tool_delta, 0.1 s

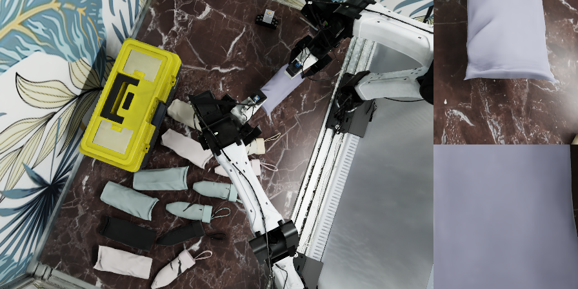R 248 827 327, -33 91 -27, -67 -2 75, 51. L 79 783 175, 47 77 42, 66 0 -75, 93. Camera 909, 0 99 11, 100 0 0

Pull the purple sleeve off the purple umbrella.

R511495495503506501460 L504503498498504499501
